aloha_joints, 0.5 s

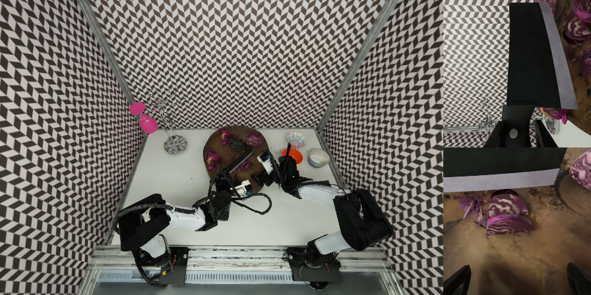R joints 19 86 37 13 -20 -14, 357 -119 104, 59 56 -57, 68 -73 -1, 94. L joints -64 89 31 54 -58 86, 292 47 197, 99 -8 -7, -7 0 -100, 31. Camera -112 46 882, 62 2 -78, 1 -100 -2
[-1.117, 1.557, 0.549, 0.936, -1.017, 1.504, 0.33, 0.338, 1.503, 0.649, 0.220, -0.347, -0.236, 0.99]

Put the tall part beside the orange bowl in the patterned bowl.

[-1.117, 1.557, 0.549, 0.936, -1.017, 1.504, 0.00, 0.147, 1.261, 0.554, 0.062, -0.346, -0.240, 1.00]
